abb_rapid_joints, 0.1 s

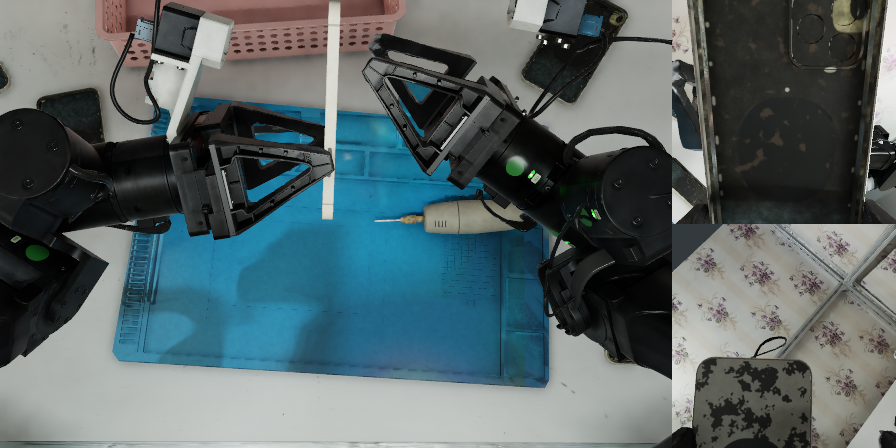R joints 29 76 33 64 -28 65, 290 -43 344, 48 82 32, 64 -8 -77, 86. L joints -31 74 38 45 51 -59, 233 7 319, 13 -99 10, -63 0 78, 70. Camera -5 -6 859, 32 0 -95, 0 -100 0
T_ROB_R: MoveAbsJ [29.0,76.4,33.3,63.7,-27.7,64.7], vmax, fine, tool0;
T_ROB_R: g_MoveTo 86.1;
T_ROB_L: MoveAbsJ [-31.4,73.6,38.2,45.1,51.3,-59.3], vmax, fine, tool0;
T_ROB_L: g_MoveTo 70.1;

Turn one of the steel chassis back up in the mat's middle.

T_ROB_R: MoveAbsJ [29.0,75.2,32.4,63.4,-27.8,64.8], vmax, fine, tool0;
T_ROB_R: g_MoveTo 87.0;
T_ROB_L: g_MoveTo 29.5;
